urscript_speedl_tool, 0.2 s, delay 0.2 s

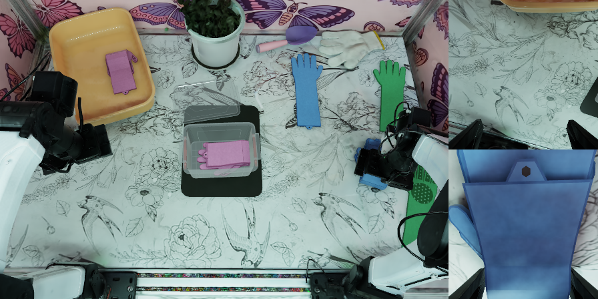R 399 846 267, 0 100 2, 94 1 -33, 85. L -299 690 265, -5 99 15, 94 0 34, 91. Camera 864, 1 93 38, 100 -1 0

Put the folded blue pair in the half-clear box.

speedl(in_tool([0.000, 0.001, 0.000, 0.00, 0.00, 0.00]), a=5) # right
rq_move(15) # right
speedl(in_tool([0.000, 0.000, 0.000, 0.00, 0.00, 0.00]), a=5) # left
rq_move(0) # left
